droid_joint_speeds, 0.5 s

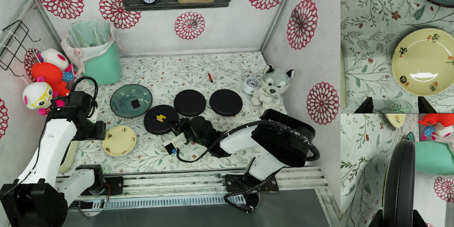R joints 55 88 21 42 2 -87, 226 4 86, 56 73 -39, 26 29 92, 31. L joints 0 55 44 -66 0 -1, 173 306 116, 24 1 -97, 1 -100 -1, 54. Camera -198 -1 832, 55 1 -84, -1 -100 -2

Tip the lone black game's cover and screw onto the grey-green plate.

[0.00, 0.38, -0.06, 0.42, -0.01, -0.04, 1.00, 0.00, 0.00, 0.00, 0.00, 0.00, 0.00, 0.39]
